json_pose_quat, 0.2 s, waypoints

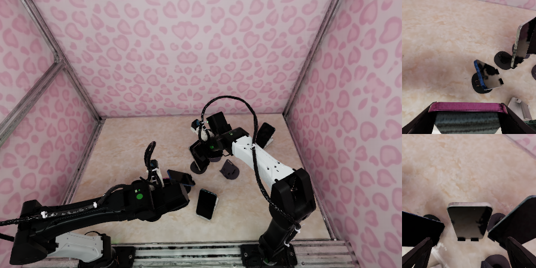R 379 -64 190, 42 46 -78, 73 -68 -1, 90. L 199 89 205, 72 7 -69, 16 -98 7, 72. Camera -120 -64 882, 64 1 -77, -1 -100 -2
{"right": {"position": [0.379, -0.064, 0.190], "rotation": [0.137, -0.866, -0.376, -0.300], "gripper": 0.090}, "left": {"position": [0.199, 0.089, 0.205], "rotation": [0.002, -0.915, -0.087, -0.395], "gripper": 0.072}}

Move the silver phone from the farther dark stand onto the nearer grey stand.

{"right": {"position": [0.386, -0.061, 0.181], "rotation": [0.129, -0.868, -0.371, -0.302], "gripper": 0.091}, "left": {"gripper": 0.061}}
